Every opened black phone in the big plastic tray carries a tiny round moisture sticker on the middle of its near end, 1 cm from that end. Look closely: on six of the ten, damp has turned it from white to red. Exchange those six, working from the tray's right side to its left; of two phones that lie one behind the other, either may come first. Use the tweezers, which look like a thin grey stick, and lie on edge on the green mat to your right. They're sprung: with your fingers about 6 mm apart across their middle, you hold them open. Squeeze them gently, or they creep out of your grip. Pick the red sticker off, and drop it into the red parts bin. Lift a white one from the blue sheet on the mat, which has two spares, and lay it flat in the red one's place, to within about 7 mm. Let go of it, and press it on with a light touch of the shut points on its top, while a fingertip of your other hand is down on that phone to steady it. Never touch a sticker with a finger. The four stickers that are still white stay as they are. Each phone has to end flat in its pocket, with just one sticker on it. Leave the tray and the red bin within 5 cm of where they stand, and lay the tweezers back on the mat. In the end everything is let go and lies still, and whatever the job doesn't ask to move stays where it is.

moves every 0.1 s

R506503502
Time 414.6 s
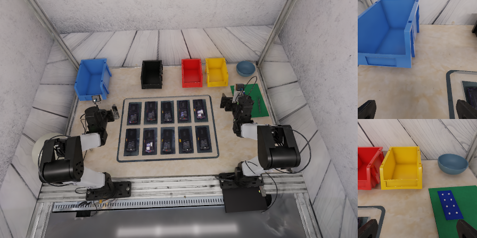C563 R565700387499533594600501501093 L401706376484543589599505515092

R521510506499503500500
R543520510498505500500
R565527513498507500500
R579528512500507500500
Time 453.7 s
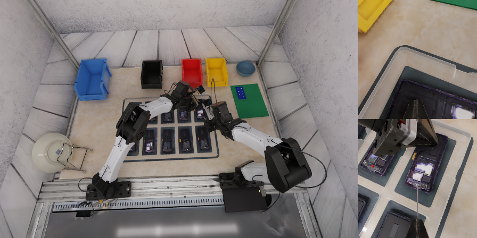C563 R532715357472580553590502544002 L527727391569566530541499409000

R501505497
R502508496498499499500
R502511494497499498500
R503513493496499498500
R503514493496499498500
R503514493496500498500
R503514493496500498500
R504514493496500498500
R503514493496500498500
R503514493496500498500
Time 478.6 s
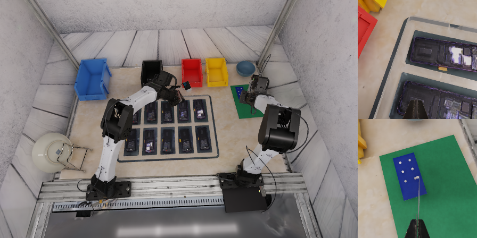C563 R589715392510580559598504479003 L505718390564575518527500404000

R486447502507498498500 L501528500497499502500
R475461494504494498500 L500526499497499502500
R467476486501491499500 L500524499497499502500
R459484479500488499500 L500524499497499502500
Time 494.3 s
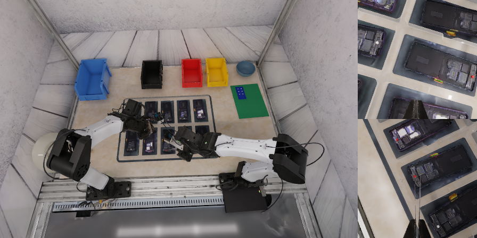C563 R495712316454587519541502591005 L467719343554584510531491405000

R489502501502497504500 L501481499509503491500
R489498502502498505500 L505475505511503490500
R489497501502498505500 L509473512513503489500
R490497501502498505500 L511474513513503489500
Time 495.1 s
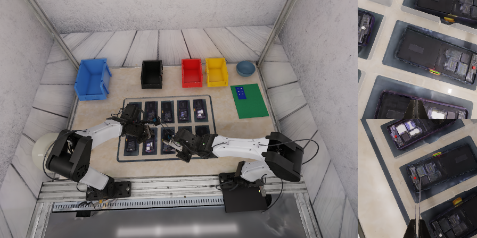C563 R494716316453586519540501592005 L465723340553584509530491405000

R492496500501499504500 L511479513511503490500
R492494500501499505500 L511477513511503491500
R492494500501499505500 L511475513510503491500
R492494500501499504500 L511475513510503491500
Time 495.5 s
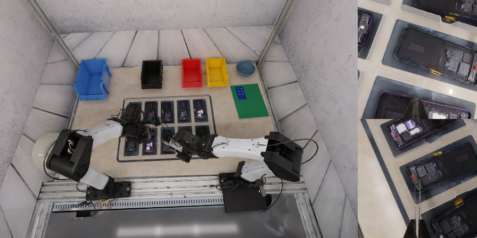C563 R494717316453586519540501592005 L465724340554584510530492405000

R492493500501499504500 L510475512510503491500
R493493501501499503500 L510475512510503491500
R494494500501499503500 L509476511509502492500
R495495500 L507480509507501493500
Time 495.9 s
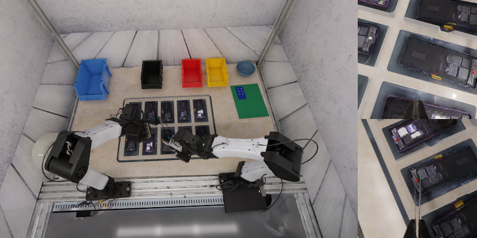C563 R493716316451585519539502592005 L466720342558580513528496404000

R496495500 L505486506505501496500
R498496500 L503494504502500498500
R499496500 L501498502
R499497501 L500499502
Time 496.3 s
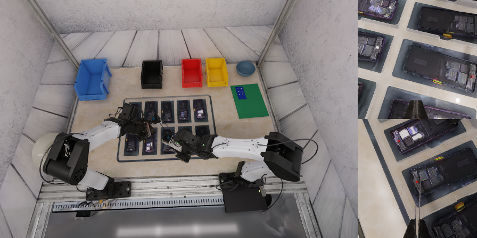C563 R492716316450585519539502592005 L467718343561578515527498404000

R499497501
R499497501
R499497501
R499497501
R499497501
R499498500
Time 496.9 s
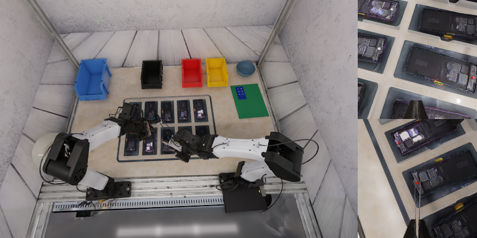C563 R492715316450584519539502592005 L467717343561578516527498404000

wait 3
R502503499
R504506498499500498500
R505508498
R507511497498500497500
R509513497498500496500
R509514496498500496500
R509514497498501496500
R509514497498501496500
R509513497498501496500
R509514497498500496500
R509514497498500496500
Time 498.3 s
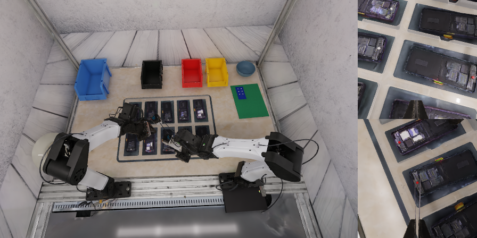C563 R492716316450585519538502592005 L467718343561578516527498404000

R507512497498500496500
R504508499
R502504500
R502502500
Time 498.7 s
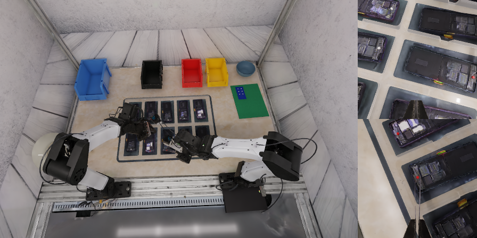C563 R494718315452586518538502592005 L467718343560578516528498404000

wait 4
R501501499499501500500
R501501500498503500500
R501501500498502500500
hold
hold
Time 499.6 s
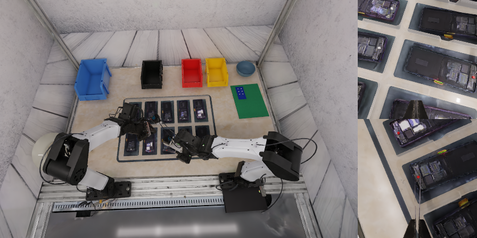C563 R494718315452586517539503592005 L467718343560578516528498404000

hold
hold
R500501500498503501500
R500501500497505501500
R500501501498504501500
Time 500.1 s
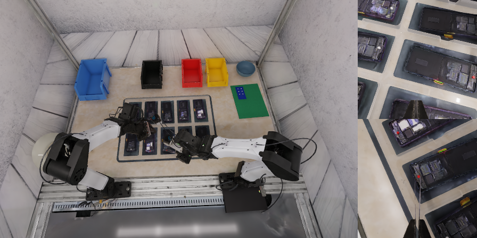C563 R494718315452586517541505591005 L467718343560578516528498404000

R500501501499503500500
hold
hold
hold
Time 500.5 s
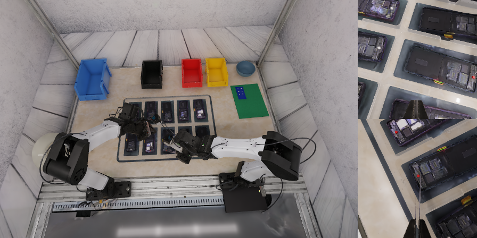C563 R494719314453587516542506590005 L467718343560578516528498404000

hold
hold
hold
R500500501500500500495
R500501500500500500495
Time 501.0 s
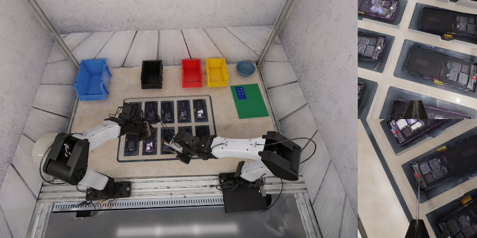C563 R494719314453587516543506590003 L467718343560578516528498404000

R500500499500500500504
R500500500
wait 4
R496495502501500502500
R493490504502500504500
R489481506503500506500
R485473508504500509500
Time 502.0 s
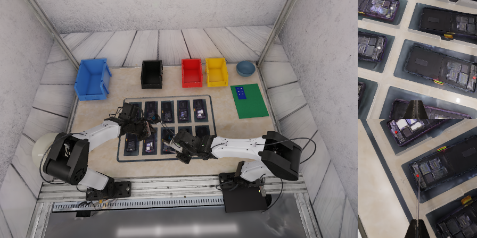C563 R493718315452586516543506590003 L467718343560578516528498404000

R489460515504501508500
R495449522504502507500
R505453532503505505500
R513465536502506503500
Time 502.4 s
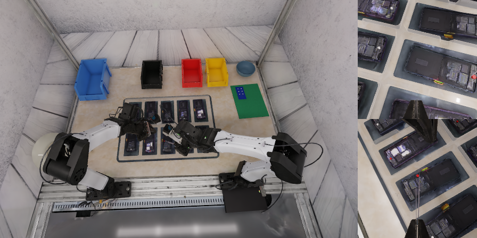C563 R492707323449583523548506587003 L467718343560578516528498404000

R520480534501507500500
R521487534500507500500
R517487535501506501500
R515487538501506502500
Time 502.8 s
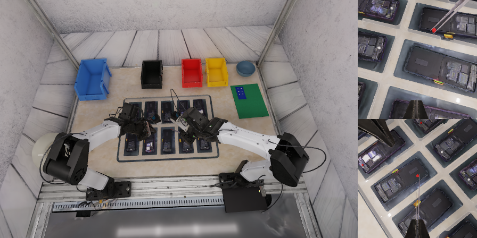C563 R500704336453584528559506580003 L467718343560578516528498404000

R514489539501506501500
R513490540501506501500
R513489540502507501500
R513489540502507501500
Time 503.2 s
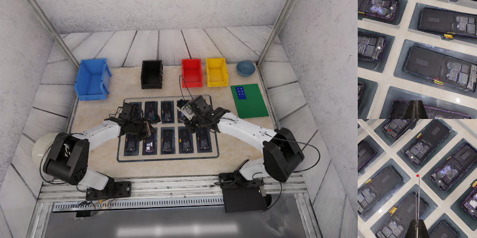C563 R506704349458584533568505573003 L467718343560578516528498404000

R513489541502507501500
R514489542502507501500
R514490542502507501500
R514490542502507501500
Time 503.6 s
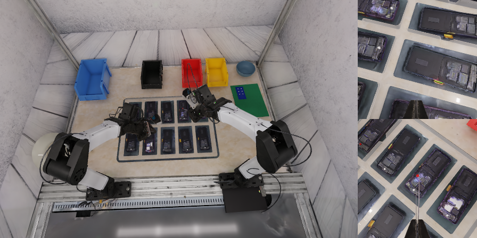C563 R511703361463585538576504565003 L467718343560578516528498404000

R513490542502507501500
R513490543502507501500
R514490543502508501500
R514491543502508500500
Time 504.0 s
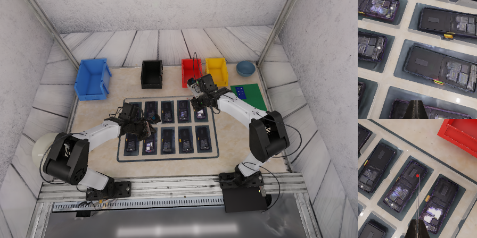C563 R516702375467585542582504557003 L467718343560578516528498404000

R514492544502508500500
R514493545502509499500
R515493545502510499500
R513495546502511499500
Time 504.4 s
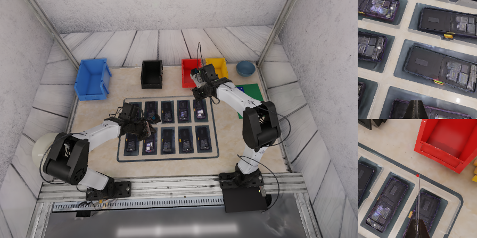C563 R520701391472584545588504548003 L467718343560578516528498404000

R511498546502511499500
R508500544501511499500
R505504538501509499500
R503505531501507499500
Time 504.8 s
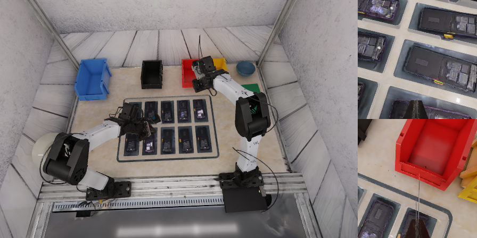C563 R521703404477585548592503539003 L467718343560578516528498404000

R502506524501506500500
R502505521501505500500
R503501516502504500500
R503501513502503500500
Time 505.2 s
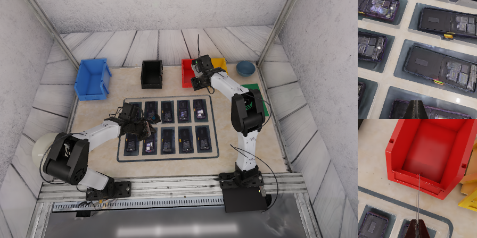C563 R521706408479585548593503536003 L467718343560578516528498404000

R503501510
R502503511
R501504512503501500500
R501503513504501500500
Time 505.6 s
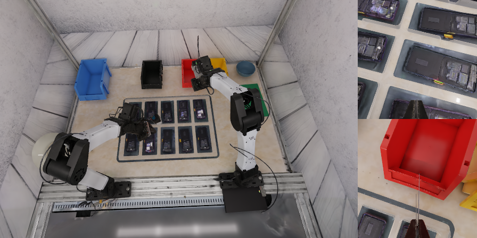C563 R521709409480586547594503535003 L467718343560578516528498404000

R501502513504501500500
R501500512504501500500
R501498510504501500500
R501497510504501501500
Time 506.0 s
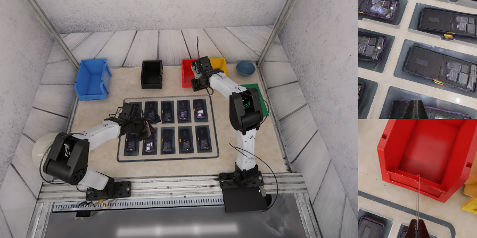C563 R521710410480586547594503535003 L467718343560578516528498404000

R501496509504501501500
R501497508503501500500
R501497507
R502498507
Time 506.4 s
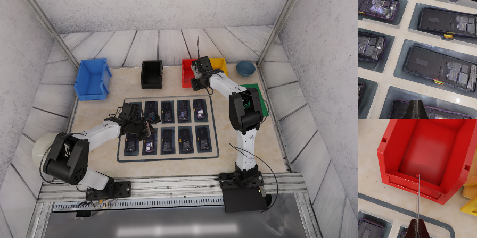C563 R521710410480585549594502535003 L467718343560578516528498404000

R501498506
R501497505
R500496503
R499496502
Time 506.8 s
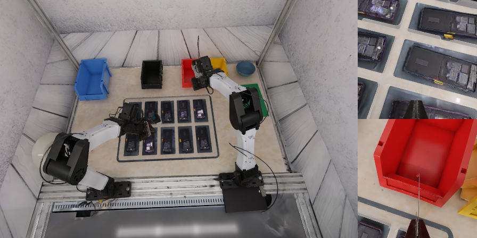C563 R522710412480585550594502534003 L467718343560578516528498404000

R499498501
hold
hold
hold
hold
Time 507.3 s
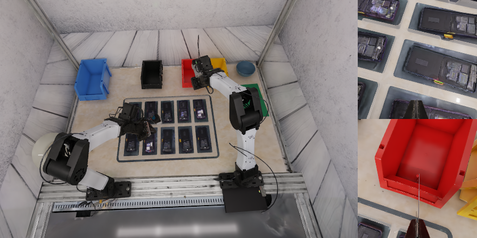C563 R521709412480584550594502534003 L467718343560578516528498404000

R500500500500500500496
hold
R500500500500500500505
R500500500500500500506
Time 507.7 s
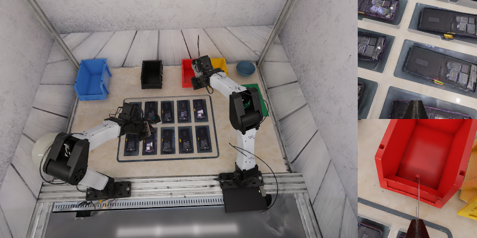C563 R521709412480584550594502534003 L467718343560578516528498404000

R500499501500500500505
R500498501
R499488504503500501500
R498479506505500502500
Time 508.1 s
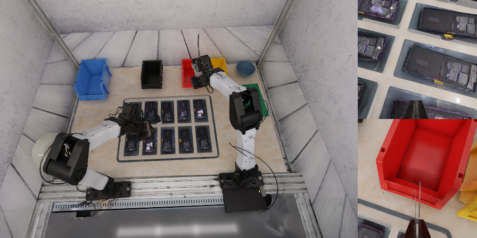C563 R521708413480584551594502534005 L467718343560578516528498404000

R498473492504501501500 L511498500
R499467479503502501500 L521496500
R499468476503502501500 L520495502
R506471465502504501500 L522495504
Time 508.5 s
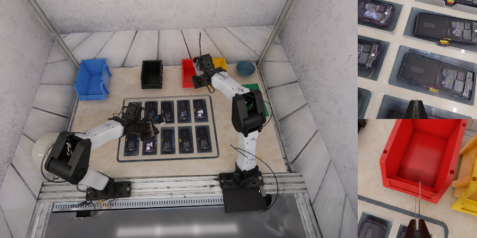C563 R522703410481582554595501532005 L471717342560579514527496404000

R509479459501506501500 L520496506
R513488455499507500500 L521497506
R522489465500508501500 L521498505
R531490475501509501500 L518499506503499499500
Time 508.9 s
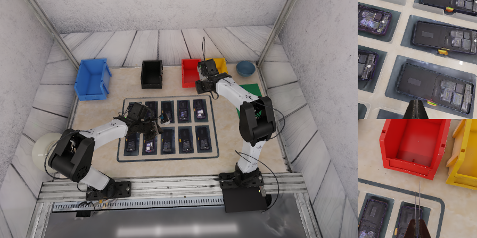C563 R527701399484584553597501526005 L477718343560579514527496404000

R540492481502510501500 L516500506503499499500
R547494488502510501500 L511499505503499499500
R549494491502510501500 L508497506503499499500
R546494493502509501500 L506495506503499499500
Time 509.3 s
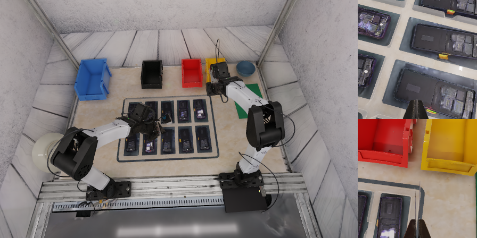C563 R542702396491584553599502514005 L479719343560579514528496404000

R543495493502508501500 L505496505
R542496493502507501500 L505496504
R542496493502506500500 L505496504
R541496492502506500500 L505497503
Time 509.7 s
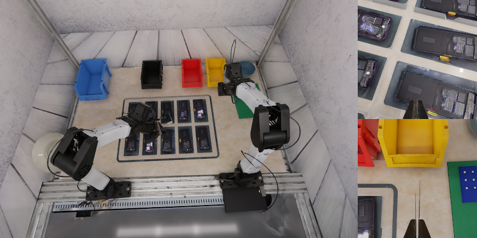C563 R558703396498585553600501502005 L479718344560579515528497404000

R540496493502505501500 L503497503
R539497493502505501500 L501499502
R539501493502505501500
R537505493501505501500
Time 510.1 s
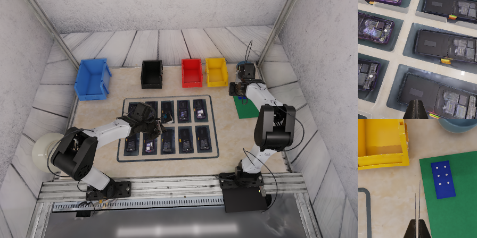C563 R573704395504585553600501492005 L480717344560578516528498404000

R534508494501504501500
R519505496
R511513496501500501500
R505520496500500502500
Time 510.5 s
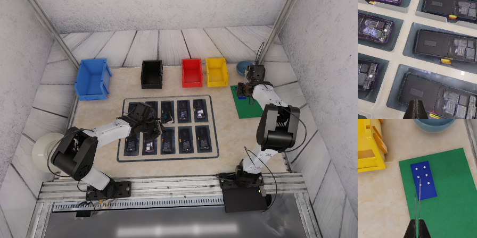C563 R582705395507584554599500486005 L480717344560578516528498404000

R505524496499500502500
R506523497499501502500
R504516498
R500513498
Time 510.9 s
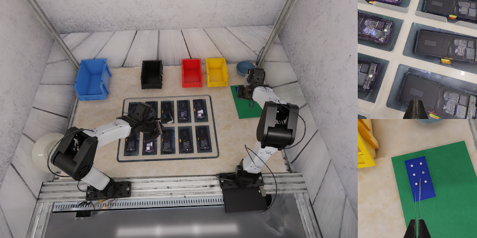C563 R585711395508584553599501484005 L480717344560578516528498404000

R498513497
R497515496
R497516496
R497516496
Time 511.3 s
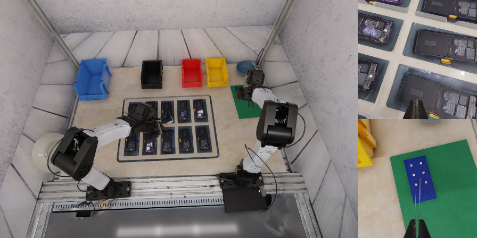C563 R585713395508584554599501484005 L480717344560578516528498404000

R497515496
R497512495
R497509495
R497507496
